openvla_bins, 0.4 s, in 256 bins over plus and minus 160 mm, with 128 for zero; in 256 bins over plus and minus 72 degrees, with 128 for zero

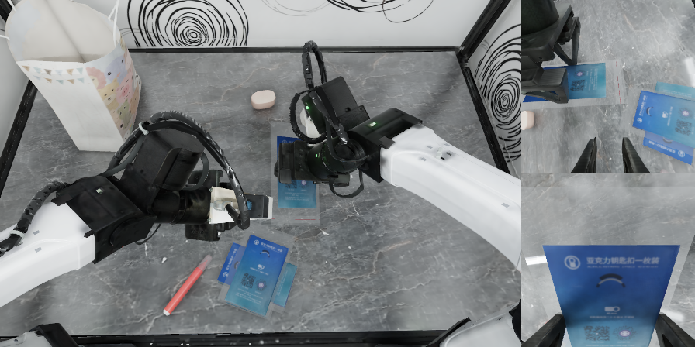R 72 -3 678, -35 18 92, 94 6 34, 79. L -30 55 598, 67 11 73, -4 99 -11, 24. Camera 721, 1 -47 -88

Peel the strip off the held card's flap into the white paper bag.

129 128 129 128 129 128 177 128 128 128 128 128 128 66
